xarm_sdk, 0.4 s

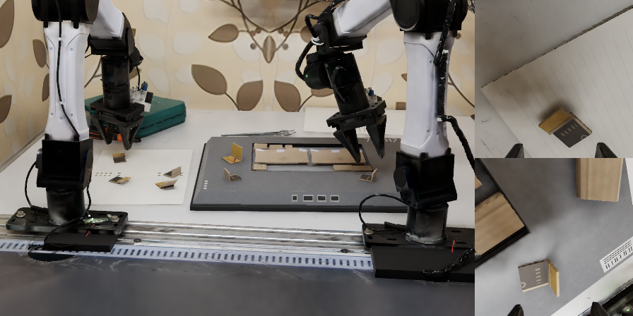R 204 -226 88, -15 -35 -93, -36 -85 38, 43. L 339 306 45, 10 6 -99, -37 -92 -10, 49. Camera -973 -93 534, 93 10 -37, 10 -99 0
right.set_servo_cartesian([203.8, -225.6, 88.0, 157.8, 0.0, -23.0])
right.set_gripper_position(390)
left.set_servo_cartesian([339.1, 306.1, 45.1, -174.5, -4.2, -22.3])
left.set_gripper_position(440)

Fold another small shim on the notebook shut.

right.set_servo_cartesian([203.8, -225.6, 87.9, 157.8, 0.0, -23.0])
right.set_gripper_position(394)
left.set_servo_cartesian([336.3, 303.9, 48.7, -177.2, 0.3, -56.7])
left.set_gripper_position(439)
